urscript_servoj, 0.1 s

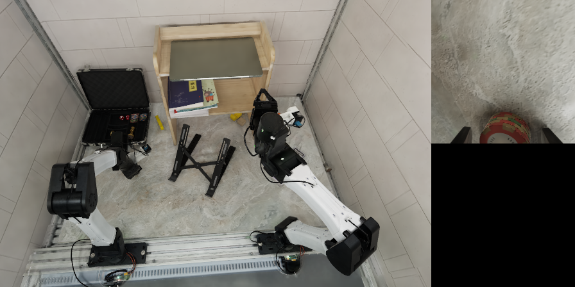R joints 30 60 59 3 37 91, 350 -219 413, 99 -13 3, -3 -2 100, 52. L joints -2 99 53 -25 -1 52, 354 294 22, 33 0 -94, -76 -60 -26, 56. Camera -182 -38 956, 56 -4 -83, -7 -100 0
servoj([0.5189, 1.0442, 1.0310, 0.0495, 0.6431, 1.5813]) # right
rq_move(114) # right
servoj([-0.0270, 1.7194, 0.9280, -0.4345, -0.0139, 0.8996]) # left
rq_move(103) # left

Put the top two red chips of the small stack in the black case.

servoj([-0.0281, 1.7233, 0.9170, -0.4298, -0.0170, 0.8903]) # left
rq_move(220) # left
